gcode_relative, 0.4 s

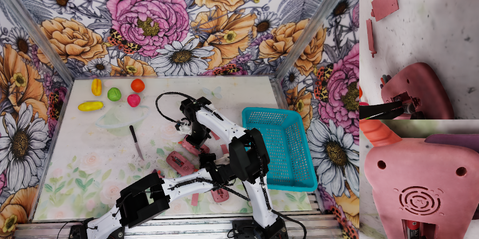R 332 -92 34, -25 -5 -97, 77 -61 -17, 3. L 291 -113 33, 75 9 -65, -64 -10 -76, 0. Camera 31 6 843, 48 -2 -88, -3 -100 1

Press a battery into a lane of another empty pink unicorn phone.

T1 G91 G1 X0.4 Y-0.3 Z-1.4 A0.0 B0.1 C0.0 S1.8
